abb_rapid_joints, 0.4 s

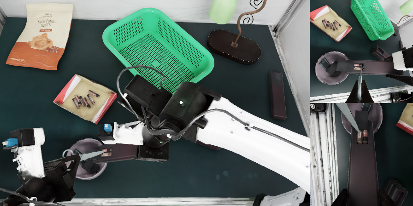R joints 58 94 84 -65 -9 -31, 165 7 171, 0 30 -95, 100 0 0, 47. L joints -93 41 49 -68 -48 -93, 119 152 223, 72 -36 -59, 0 -85 52, 4. Camera -7 6 728, 47 -5 -88, -1 -100 5
T_ROB_R: MoveAbsJ [57.6,93.7,84.1,-64.7,-9.3,-30.6], vmax, fine, tool0;
T_ROB_R: g_MoveTo 46.6;
T_ROB_L: MoveAbsJ [-93.2,41.0,48.5,-68.1,-47.8,-93.1], vmax, fine, tool0;
T_ROB_L: g_MoveTo 3.7;

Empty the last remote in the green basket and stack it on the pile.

T_ROB_R: MoveAbsJ [57.3,93.6,83.6,-64.2,-9.9,-31.4], vmax, fine, tool0;
T_ROB_R: g_MoveTo 0.2;
T_ROB_L: MoveAbsJ [-93.5,41.1,48.7,-67.3,-48.1,-93.6], vmax, fine, tool0;
T_ROB_L: g_MoveTo 0.0;
